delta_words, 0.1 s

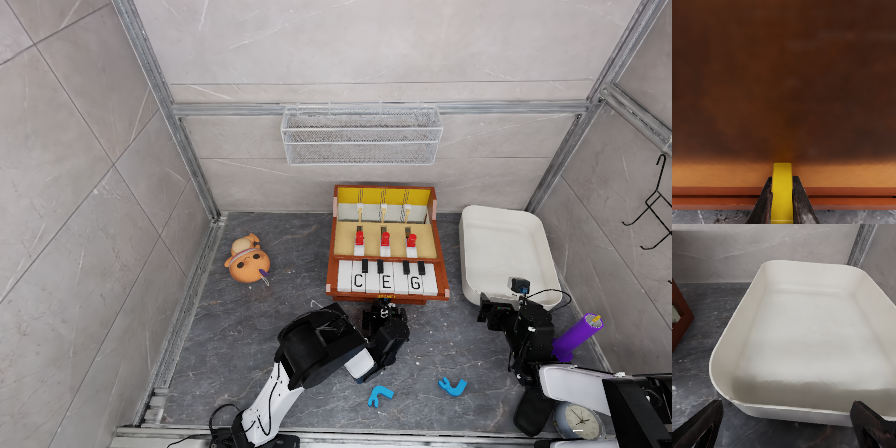R 422 779 439, 15 35 92, 99 -5 -14, 94. L 106 824 473, 6 21 98, 100 1 -7, 12. Camera 877, -2 73 68, 100 2 0

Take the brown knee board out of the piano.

R right 0 L right 1 up 18 away 1 tipaway 1 tipright 2 close 12
